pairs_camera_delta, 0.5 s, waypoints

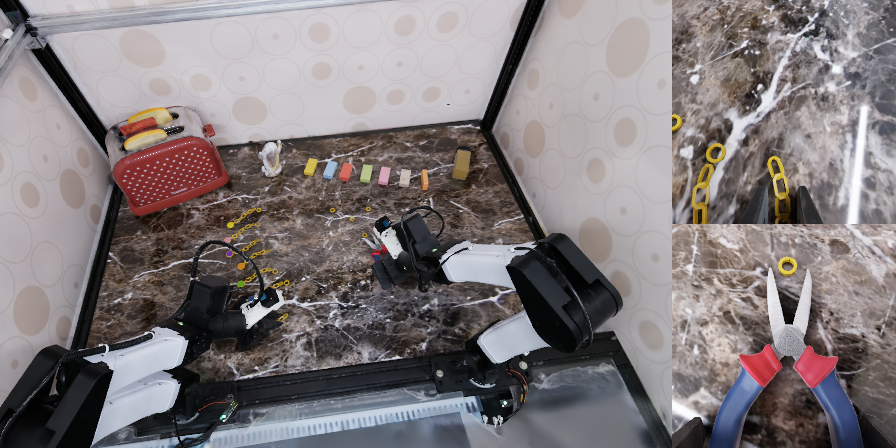R 135 96 953, -28 11 95, 83 -48 30, 92. L -138 219 880, 71 10 69, 41 75 -52, 18. Camera 859, -2 -57 -82

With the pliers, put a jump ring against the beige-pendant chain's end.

R: position x=-2 y=-6 z=-6 rotation rx=+1.4 ry=-1.0 rz=+0.7 grip=-20 | L: position x=+0 y=-1 z=+0 rotation rx=+0.1 ry=-0.3 rz=+0.0 grip=-10
